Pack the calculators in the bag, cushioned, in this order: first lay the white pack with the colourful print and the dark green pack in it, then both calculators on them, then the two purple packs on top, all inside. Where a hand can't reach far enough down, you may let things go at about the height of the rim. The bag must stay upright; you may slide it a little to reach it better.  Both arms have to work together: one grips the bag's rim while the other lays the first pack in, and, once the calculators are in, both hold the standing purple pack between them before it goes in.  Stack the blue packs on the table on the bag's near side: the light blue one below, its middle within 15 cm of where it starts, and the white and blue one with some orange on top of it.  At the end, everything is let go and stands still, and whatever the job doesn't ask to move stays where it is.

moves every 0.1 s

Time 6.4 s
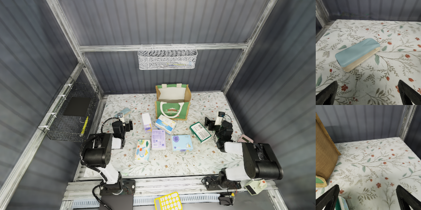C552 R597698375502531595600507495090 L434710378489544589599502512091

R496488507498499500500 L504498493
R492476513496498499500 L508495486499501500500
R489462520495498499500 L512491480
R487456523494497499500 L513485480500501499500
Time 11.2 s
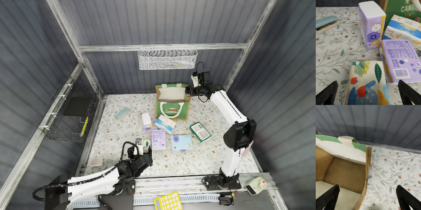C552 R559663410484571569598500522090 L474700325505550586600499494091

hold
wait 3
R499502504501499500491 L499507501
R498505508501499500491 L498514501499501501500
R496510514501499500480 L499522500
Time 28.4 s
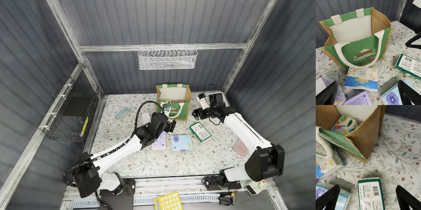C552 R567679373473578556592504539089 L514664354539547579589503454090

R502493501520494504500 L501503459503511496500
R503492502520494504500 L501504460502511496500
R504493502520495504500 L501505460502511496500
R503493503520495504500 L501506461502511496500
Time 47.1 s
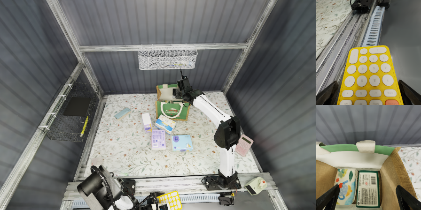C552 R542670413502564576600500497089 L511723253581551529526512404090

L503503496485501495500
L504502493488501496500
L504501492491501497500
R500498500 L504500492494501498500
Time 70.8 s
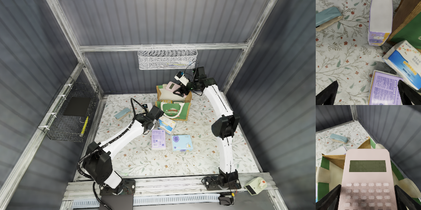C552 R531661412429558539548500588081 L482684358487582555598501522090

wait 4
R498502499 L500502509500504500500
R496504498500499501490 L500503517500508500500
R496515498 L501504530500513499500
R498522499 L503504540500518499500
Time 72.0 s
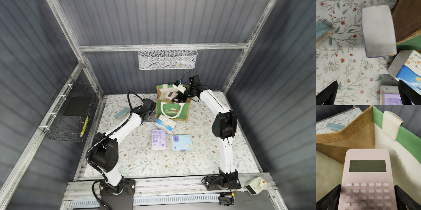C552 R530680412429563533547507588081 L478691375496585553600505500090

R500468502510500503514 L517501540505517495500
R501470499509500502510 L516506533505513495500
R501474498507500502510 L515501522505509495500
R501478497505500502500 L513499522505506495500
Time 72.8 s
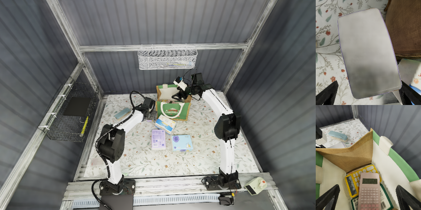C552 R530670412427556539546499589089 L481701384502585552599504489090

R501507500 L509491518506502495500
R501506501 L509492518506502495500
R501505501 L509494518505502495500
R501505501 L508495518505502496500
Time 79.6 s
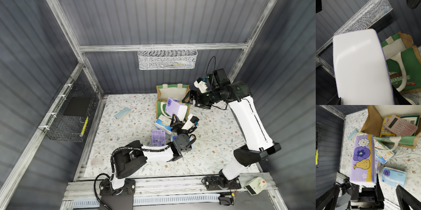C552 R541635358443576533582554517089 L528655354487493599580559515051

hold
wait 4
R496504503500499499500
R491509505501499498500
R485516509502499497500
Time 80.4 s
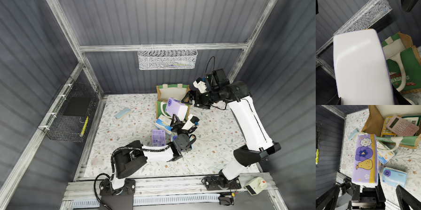C552 R539635358443576533582554518089 L529655354487493599580559515051

R481523514502500495500
R482523517503501494500
R484519518504502495500
R487519519503502495500
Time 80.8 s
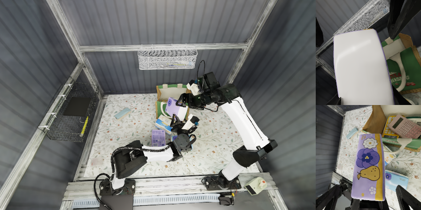C552 R533640359445577533584550522089 L529655354487493599580559515051

R492517516501503496500
R493516515501503496500
R494516513500503496500
R493516512500502497500
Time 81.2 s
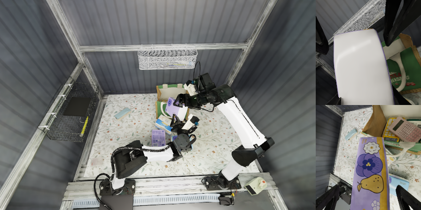C552 R530643362446577535584548523089 L529655354487493599580559515050

R493517511500502497500
R494517511500502496500
R494515511500502496500
R494514511500502497500
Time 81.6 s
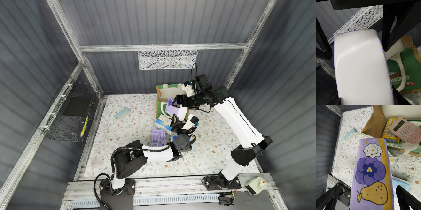C552 R528645363448578535585547524089 L529655354487493599580559515050

R496512510499502497500
R498511508499502498500
R499510507499502498460
R499508506499502498460
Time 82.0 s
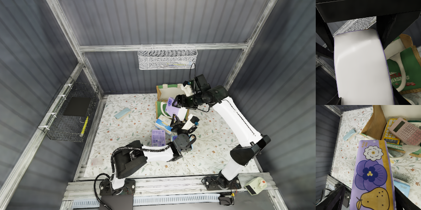C552 R528646364449578536586546523062 L528655354487493599580558515050

R500509505499502498464
R497507504499501499482 L502502500
R497507504499501499488 L502502500
R497506503499501499488 L502501500
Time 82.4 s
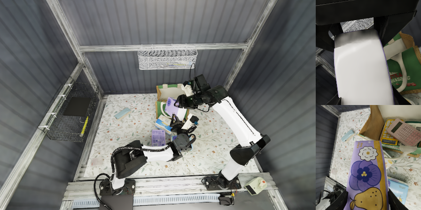C552 R528647364450578536586545523047 L528655354486493599580558516050

R498506503499501499488 L502501499
R499505501 L502501499
R499505500 L502500500
R500505499 L503500499
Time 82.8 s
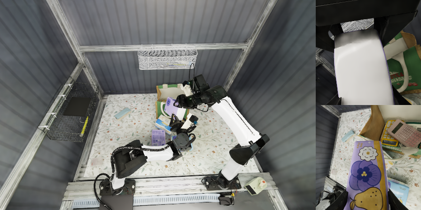C552 R528647365449578537586545523047 L527655355484493599580558517050

R500504499 L503500499
R501504499 L503500499
R501504499 L503500499
R501504499 L503500499
R501504499 L503500499
R501503499 L503500499
R501503499 L503499499
R501503499 L503499499
R501503499 L503499499
R501503499 L503499499
R501503499 L503499499
R501503499 L503499499
R501502499 L503499499
R501502499 L503499499
R501502499 L503499499
R501502499 L503499499
R500502499 L503499499500502501540
R500502499 L503499499500502501540
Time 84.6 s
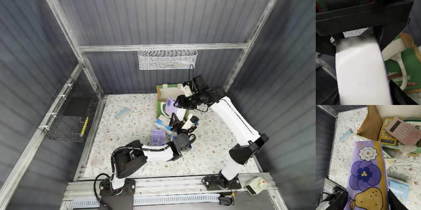C552 R528651365452581534588544519047 L530655354490492599578561513075

R499498499 L498500500500499499527
R500482501507497503490 L485502505498493496500
R501474503510497505490 L481502507498491494500
R501474503510497505490 L481502506498491494500
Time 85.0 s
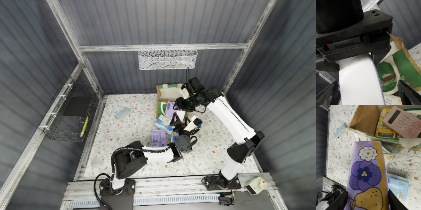C552 R528654364454583531589543517047 L532655353494492599577563510089

R500475502509497504490 L484501504499492494500
R500478503507498503490 L489500493499493496500
R500484506504499502490 L494500484499496497500
R502490507 L498501473500498498500
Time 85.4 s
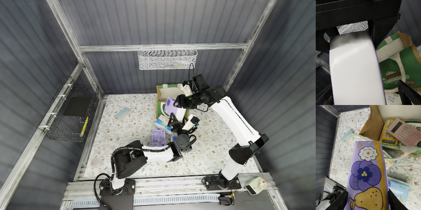C552 R528646365450578537587545523047 L529655353487493599579559514089

R504496507 L501502463
R503494504500502497490 L500503458499499499500
R502492501501504495490 L498505459498498498500
R506486506506509492490 L487516469492497495500
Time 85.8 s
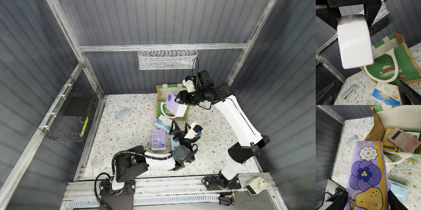C552 R529637366449574543586544525047 L530655340488494599582556513089

R510482512510513489490 L479527479487498493500
R509494512506511490490 L479524488488497495500
R514503524506514488490 L476527488485497491500
R518510533506516485490 L473539485482498490500
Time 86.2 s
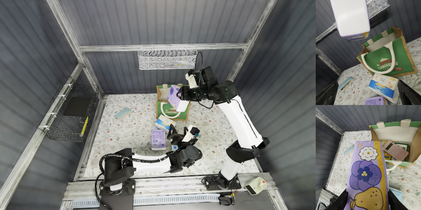C552 R531628369457570557590536523047 L528658337487502599586551510089

R519513544508517484490 L466548481478497489500
R519514548509516484490 L456554477474497486500
R519518549509515484490 L449559475470495484500
R513514539508511488490 L451550476473494487500
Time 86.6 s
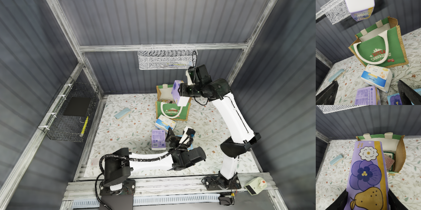C552 R535630379473569567596523514047 L525668335490517598590543502089

R513513541509511489490 L450549475473493487500
R513517544509512488490 L454545478474492487500
R513524551509513487490 L461541482476493487500
R512532555507513487490 L468541488476494488500
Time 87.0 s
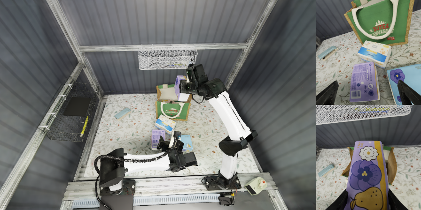C552 R537632389484563576599514508047 L514681329489542590596529498089

R511536555507513487490 L474541492477495489500
R510536553507512488490 L478538498477495489500
R509533548507512489490 L483534500479497489500
R507525538506510491490 L490524500484499492500
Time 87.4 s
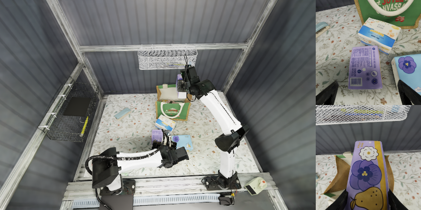C552 R539640401496560580600505501047 L506692330490562578599516500089

R506518526504508494490 L492521501485500492500
R506514516502506495490 L493519503486501494500
R506513512501505496490 L491518504486501495500
R506515510500504496490 L495513502490502497500
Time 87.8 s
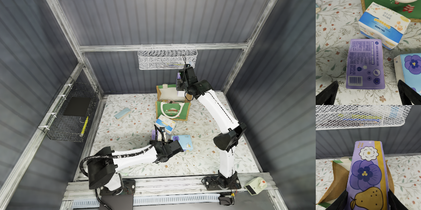C552 R539640405499557582600503499047 L503697332494573568600506502089

R505516509499504496490 L497510501491503498500
R505515508499504497490 L496509501492503499500
R505511507499504498490 L493509503493503499500
R503510506499503498490 L493508502493503500500
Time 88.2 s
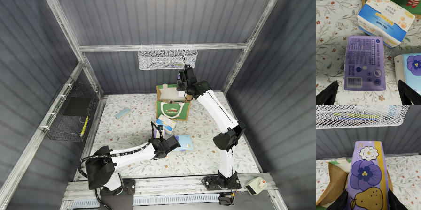C552 R540642406502557582600501497047 L502699333497578562600502503089

R501510504 L494508502493503500500
R500505502 L495507502493503499500
L495506502495503500500
L496504500497503501500
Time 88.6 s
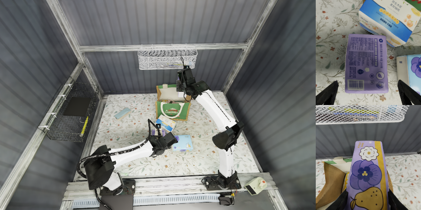C552 R540644407504558582600499495047 L501701335499582557600499503089

R499498499 L498503498498503501500
L498503498499503502500
L497502498499503502500
L496502499500502503500
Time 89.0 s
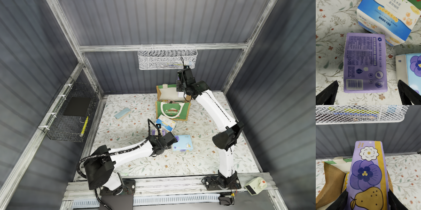C552 R540644407504558582600499495047 L501701334500583556600498502089

L496502499500502503500
L496501499
L497500500
L498500500
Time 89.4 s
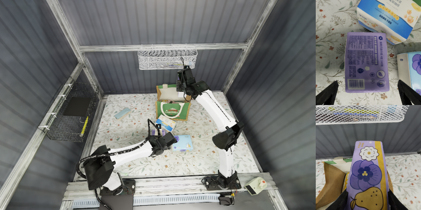C552 R540644407504558582600499495047 L501702334500583556600500500089

hold
hold
hold
hold
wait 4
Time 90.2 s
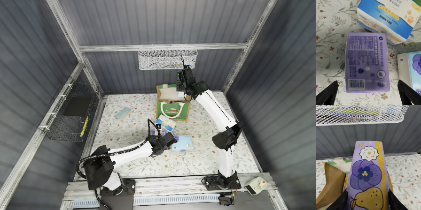C552 R540644407504557582600500495047 L500702334500583556600500500089

hold
hold
R503502500 L500507500
R505503499500498500490 L500515501
R504512499 L501520502
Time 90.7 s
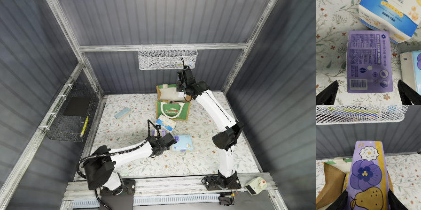C552 R541646407505558581600499495047 L499704333499583556600502500089

R503520499 L504522503
R501518498502498501490 L506521504
R498513499505498502490 L506520504
R497510500506498503490 L506518504
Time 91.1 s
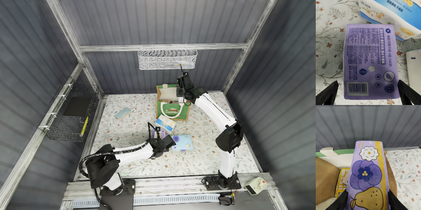C552 R542658406506561579600497494047 L499710333498583556600502500089

R497510501506497503490 L506517504
R497508502506498503490 L506517504
R497507501506498503490 L505516504
R498503501505498503490 L504517503
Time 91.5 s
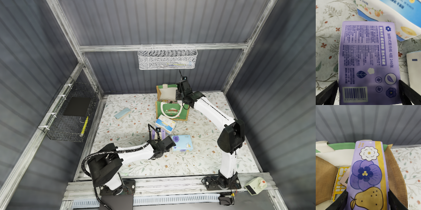C552 R542666407506561579600497495047 L500713334500582557600500500090

R499496500505498502490 L502515501
R499492499505498502490 L500515500
R499493499505498502490 L500515499
R500497497504498502490 L500515499
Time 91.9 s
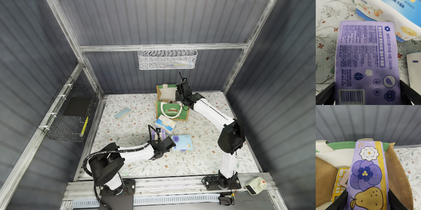C552 R541668407505559580600499495047 L500714335500581558600499501090

R500499497503498501490 L500516499
R500499497503498501490 L500516498
R500498498503498501490 L499517498497500502500
R500496498503498501490 L499516498497500502500
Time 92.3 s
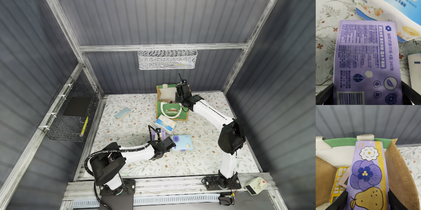C552 R541671407505559580600499494047 L500715335500581559600500501090

R500493497503498501490 L500515497497500502500
R500491497503498501490 L500514497497500501500
R500491497502498501540 L499513496497500501500
R501491497502498501540 L499512496497501501500
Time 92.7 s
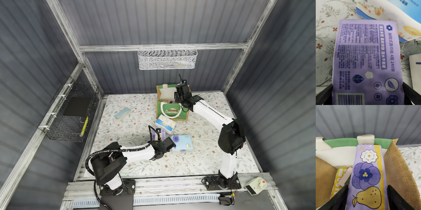C552 R541671408505558581600499495072 L500716335499581559600500501090

R501492496502498501530 L500512496496501501500
R501495496501498500506 L500511496496501501500
R500501497 L500509496496501501500
R499506499 L499508496497501501500
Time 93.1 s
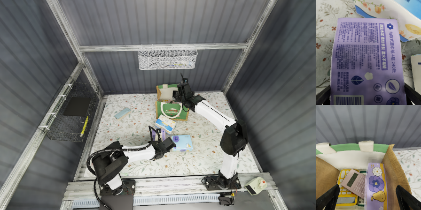C552 R541667407503556583600501496089 L500717336499581559600500501091

R500508499 L499506496497500501500
R500507500 L499505496
R500506500 L499504497
R500505500 L499503497
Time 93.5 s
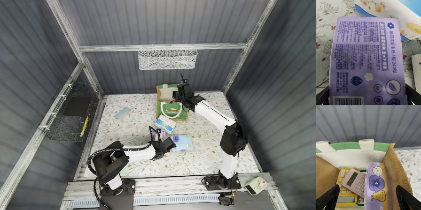C552 R541668407503556583600500496089 L501718336499581559600501501091

R500504500 L499503497
R500504500 L499502497
R500504500 L499501497
R500504500 L499501497
R500504500 L499501498
R500504500 L499501498
R500504500 L499501498
R500504500 L499501498
R500503500 L500501498
R500503500
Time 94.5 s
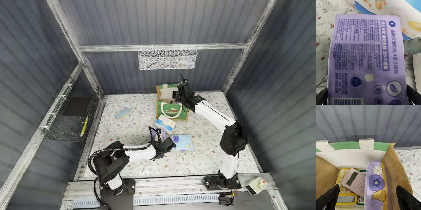C552 R542668407503557582600500496089 L500718335499582558600500502091

R500503500
R500502500
hold
hold
hold
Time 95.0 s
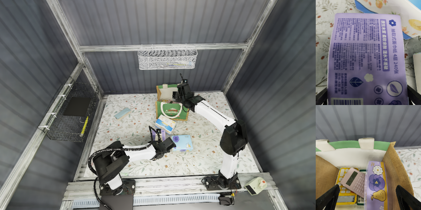C552 R542668407503557582600500496089 L500718335499582557600500502091

R500486500 L499500501500500500460
R500471499 L499499501501500500460
R494464488495493502500 L499489499502503500460
R488460476492487504500 L499480497504505500460
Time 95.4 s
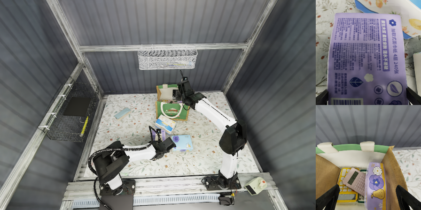C552 R541663406501559581600500499089 L500718335499583556600501501086

R483470463487482505500 L498477495509510500460
R481475454484479505500 L498476494515515499460
R480474449484478506500 L502474499521519498490
R480471447485477507500 L506471507525521497490
